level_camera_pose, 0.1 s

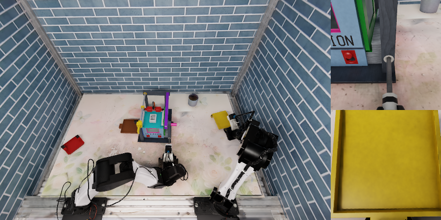R 375 860 532, -21 66 72, 96 0 28, 29. L 6 842 385, 5 26 96, 100 0 -5, 14. Camera 875, -1 78 63, 100 2 0
R594715383479566572596500528029 L502711346505526596600500495014

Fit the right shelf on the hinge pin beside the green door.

R594715383479567572596500528000 L501710343505527596600500495011
